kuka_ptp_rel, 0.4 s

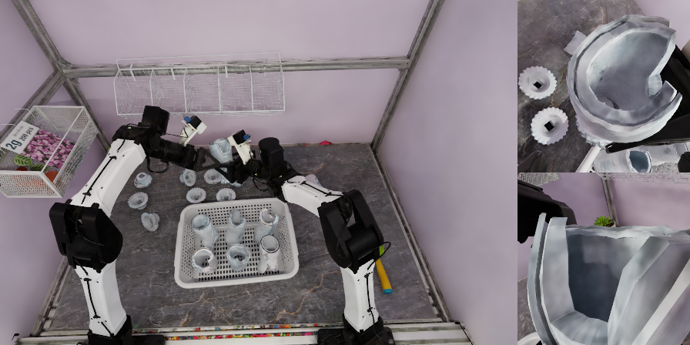R joints 27 117 83 19 -36 6, 471 47 225, 43 88 -21, 85 -47 -24, 59. L joints -11 117 117 -60 46 11, 449 92 256, 20 -77 -60, -64 -56 52, 88. Camera -116 -50 876, 64 -1 -77, -3 -100 -1

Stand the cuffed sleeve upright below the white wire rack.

R: PTP_REL {A1 0.90, A2 0.69, A3 -0.22, A4 0.52, A5 -0.16, A6 0.01}
R: GRIP(19.6)
L: PTP_REL {A1 0.01, A2 0.50, A3 1.07, A4 -0.18, A5 -0.14, A6 0.20}
L: GRIP(88.4)
